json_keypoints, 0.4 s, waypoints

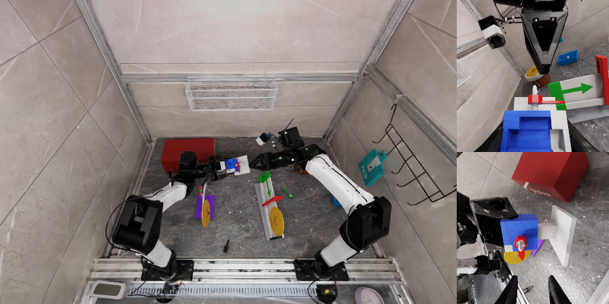R 341 -44 263, 16 80 -58, 49 -58 -65, 34. L 352 57 241, 24 -97 -7, -84 -17 -51, 56. Camera -116 60 901, 64 0 -77, 0 -100 0
{"right": {"points": [321.9, -139.8, 333.3, 328.1, -28.8, 280.9, 354.5, -59.8, 245.8]}, "left": {"points": [322.5, 173.1, 250.0, 319.8, 50.4, 221.8, 383.9, 63.7, 260.3]}}

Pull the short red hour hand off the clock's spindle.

{"right": {"points": [335.6, -125.4, 334.7, 334.9, -8.8, 295.2, 363.2, -34.6, 256.4]}, "left": {"points": [323.2, 173.5, 249.6, 337.2, 54.4, 231.6, 367.3, 60.5, 249.9]}}
